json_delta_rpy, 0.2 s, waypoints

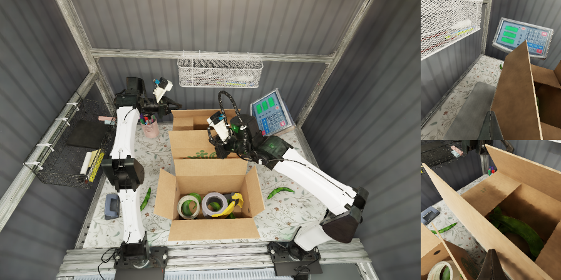R 322 29 352, 58 63 -53, 72 -69 -4, 0. L 502 161 365, 25 -94 -25, -95 -29 15, 0. Camera -120 69 897, 63 -5 -77, -4 -100 3

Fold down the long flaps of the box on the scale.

{"right": {"position": {"x": 36.1, "y": 5.4, "z": 5.1}, "rotation": {"roll": 1.8, "pitch": -2.5, "yaw": 1.6}}, "left": {"position": {"x": -42.4, "y": -7.2, "z": -22.8}, "rotation": {"roll": 8.6, "pitch": 4.8, "yaw": -0.6}}}
